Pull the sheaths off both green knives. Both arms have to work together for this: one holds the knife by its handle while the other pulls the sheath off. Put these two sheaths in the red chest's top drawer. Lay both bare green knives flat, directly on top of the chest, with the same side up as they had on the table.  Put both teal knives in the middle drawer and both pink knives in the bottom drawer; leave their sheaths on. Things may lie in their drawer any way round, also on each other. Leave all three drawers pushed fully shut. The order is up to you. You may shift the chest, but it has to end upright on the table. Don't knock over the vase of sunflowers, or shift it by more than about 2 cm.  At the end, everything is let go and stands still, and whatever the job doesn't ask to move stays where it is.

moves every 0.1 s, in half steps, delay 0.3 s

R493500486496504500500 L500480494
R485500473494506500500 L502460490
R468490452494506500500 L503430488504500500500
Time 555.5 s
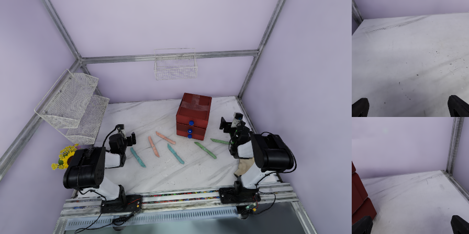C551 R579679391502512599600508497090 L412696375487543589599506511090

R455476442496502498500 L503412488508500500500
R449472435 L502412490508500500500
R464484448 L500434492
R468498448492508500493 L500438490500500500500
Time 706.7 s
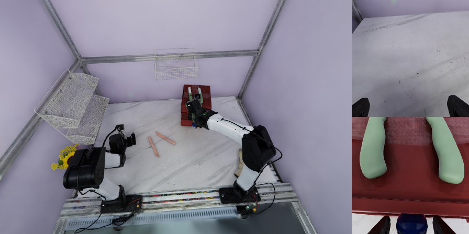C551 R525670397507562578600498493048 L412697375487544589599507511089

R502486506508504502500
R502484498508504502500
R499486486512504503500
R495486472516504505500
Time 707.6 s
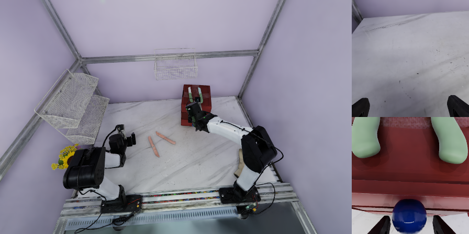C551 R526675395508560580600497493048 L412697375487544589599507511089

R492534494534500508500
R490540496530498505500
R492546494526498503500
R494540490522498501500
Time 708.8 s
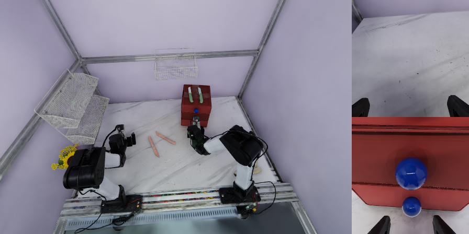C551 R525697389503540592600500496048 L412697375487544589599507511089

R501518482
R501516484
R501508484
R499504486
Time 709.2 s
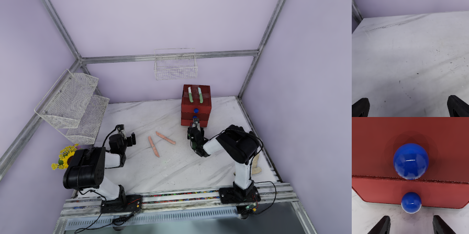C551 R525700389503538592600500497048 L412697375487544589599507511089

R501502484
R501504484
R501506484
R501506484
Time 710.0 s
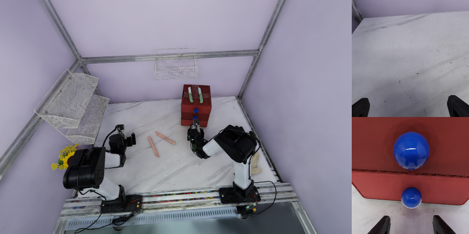C551 R525701388503537593600500497048 L412697375487544589599507511089

hold
hold
hold
R496500506500496500500
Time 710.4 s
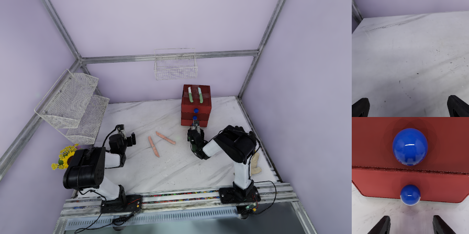C551 R525702387504537593600499496048 L412697375487544589599507511089

R493502512
R491504526500494502500
R490508540500494502500
R490506550500492502500
R493502554502496504500
R496502548
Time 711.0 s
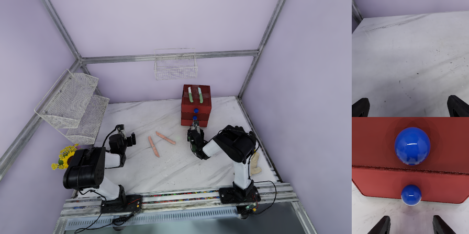C551 R524703388503537593600498498048 L412697375487544589599507511089

R494502542
R494502532
R497500528
R495498522
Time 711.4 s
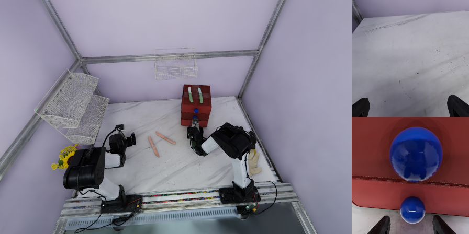C551 R524704394503537593600498498048 L412697375487544589599507511089

R493496518
R493496516502498502460
R493496516502498502460
R493496514502498502470
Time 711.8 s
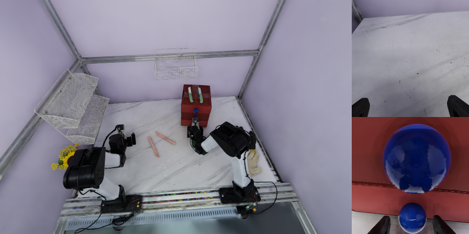C551 R525705396502537593600498498048 L412697375487544589599507511089

R493496514502498502471
R493496512502498502471
R495496512500498502471
R500492492502502502490
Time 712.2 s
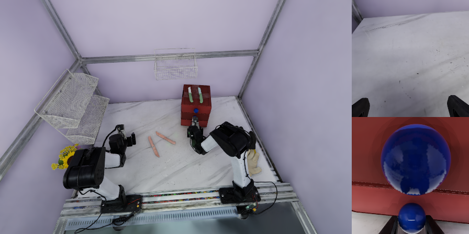C551 R525705396503537593600498498030 L412697375487544589599507511089

R503490474504506502490
R501492444504506502490
R502494416502506502490
R504492418502506502490
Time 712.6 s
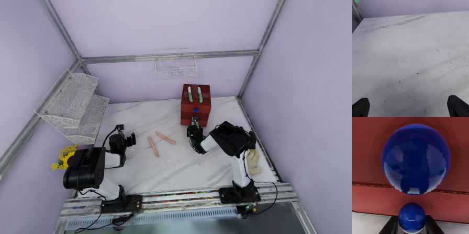C551 R524705397503537593600498498030 L412697375487544589599507511089

R504494412500508502490
R504494410500508500490
R506494418500508500490
R506494414500508500490
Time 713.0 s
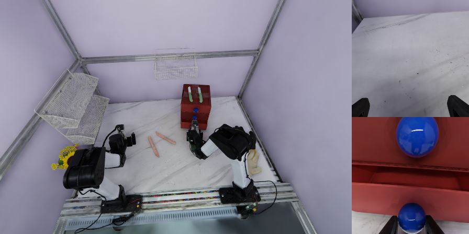C551 R523705388503536593600498498030 L412697375487544589599507511089

R508496410500508498490
R512496418500508498490
R512498414500508498490
R514498411500508496490
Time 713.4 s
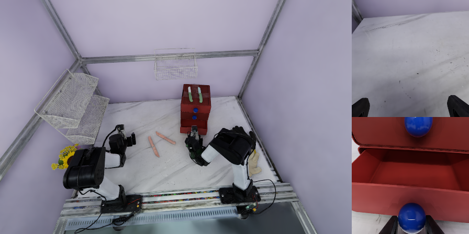C551 R522705379503536593600498497030 L412697375487544589599507511089

R516498419498508496490
R510496426498502498490
R501496434498498500490
R501494444
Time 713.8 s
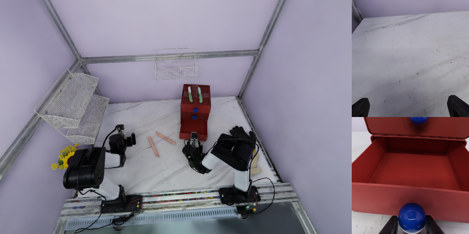C551 R521705367504535593600498497030 L412697375487544589599507511089

R500494458500496502490
R503494472
R503494478
R503494480500496502521
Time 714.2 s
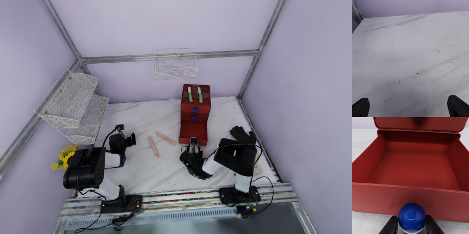C551 R520705359504536593600498497030 L412697375487544589599507511089

R503494480500496502521
R503494482500496502519
R509492484
R510494490
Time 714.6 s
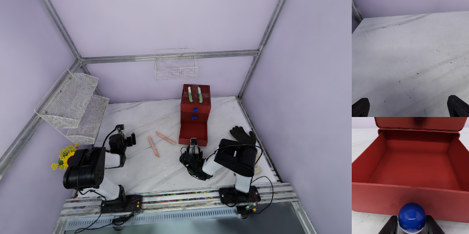C551 R519705357503536593600498498040 L412697375487544589599507511089

R508496494
R512496491496502492500
R519492487495504484500
R509474482491500486500
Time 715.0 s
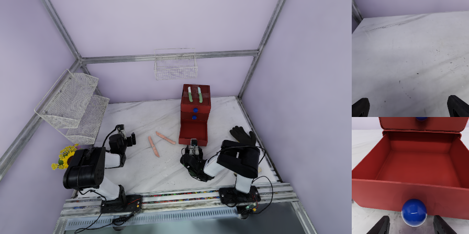C551 R519704356500536593600500500050 L412697375487544589599507511089

R499460482489498487500
R469456484482492493500
R443462483474484495500
R425488482466478494500
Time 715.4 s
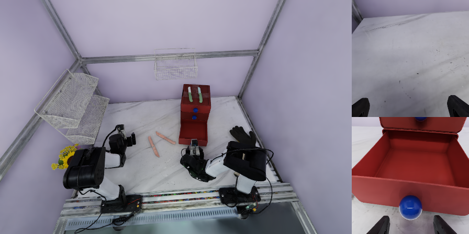C551 R520702354501538593600497500050 L412697375487544589599507511089

R421508480460476490500
R439518483466480490500
R435528485465478486500
R431540483463476484500
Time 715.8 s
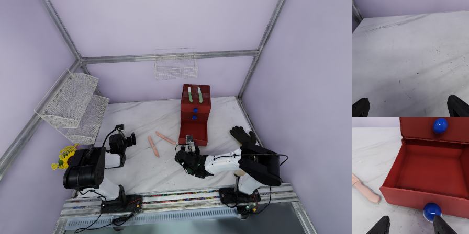C551 R511693352494544589600500506050 L412697375487544589599507511089

R439538487467480484500
R431532487467478484500
R427532486465476482500
R437530487469480484500
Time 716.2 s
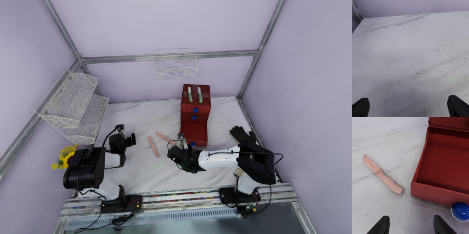C551 R498693350485559579598501518050 L412697375487544589599507511089

R435532487467478482500
R435534485465476478500
R445532487471478481500
R442532491471476479500
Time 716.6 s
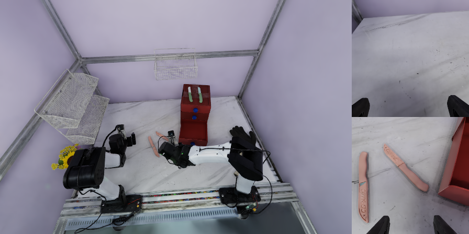C551 R486694349479570569596502527050 L412697375487544589599507511089

R442536491469476476500
R450534496473480479500
R450536504477482483500
R453540510479482481500
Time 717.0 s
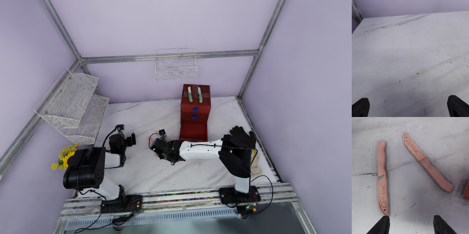C551 R475695348477579557593502536050 L412697375487544589599507511089

R445546527485486485500
R450552540490490490500
R476564543492494490500
R490566542494496490500
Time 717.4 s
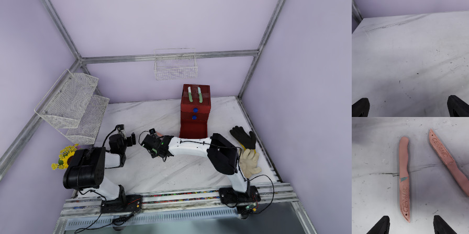C551 R463697348475585547590502543050 L412697375487544589599507511089

R496552532496496492500
R495546526498496494500
R491540522
R489538521
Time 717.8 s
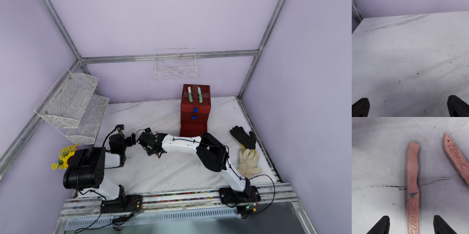C551 R458704353477587544589501545050 L412697375487544589599507511089

R493540520
R497540518
R499540516
R503540514
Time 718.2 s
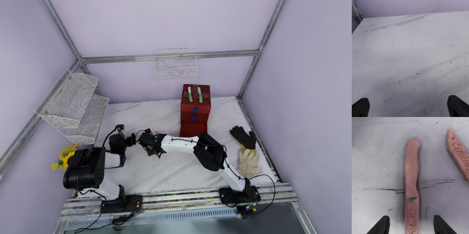C551 R457707354477587543589500546050 L412697375487544589599507511089

R507548512496498494500
R512556511496498492500
R514556511496500490500
R514550511496500490500
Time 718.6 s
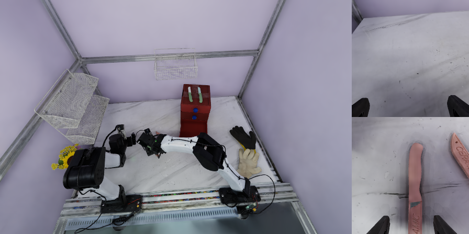C551 R456707355475586544589502546050 L412697375487544589599507511089

R512544511496500492500
R512536511496500492500
R512534511498500494500
R510534510498500494500
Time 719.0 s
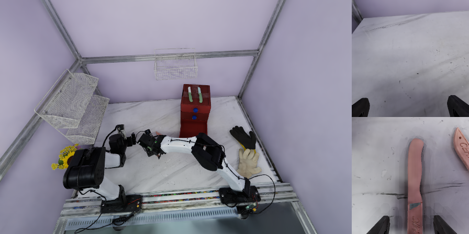C551 R456710355476587544589501546050 L412697375487544589599507511089

R510530510498498494500
R508522506
R504510502
R502508498
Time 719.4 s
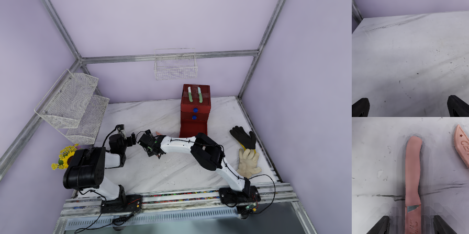C551 R457711355477587544589501546050 L412697375487544589599507511089

R502508496
R502508496
R502508496
R502508496
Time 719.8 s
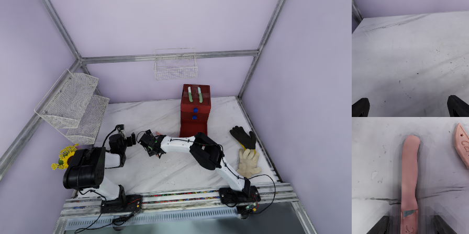C551 R457713356478587543589500546050 L412697375487544589599507511089

R502508496
R504508496
R504506496
R504506496
R504506496498500498460
R504506496498500498460
R506506498498502496468
R508506498498502496483
R508506498498502496483
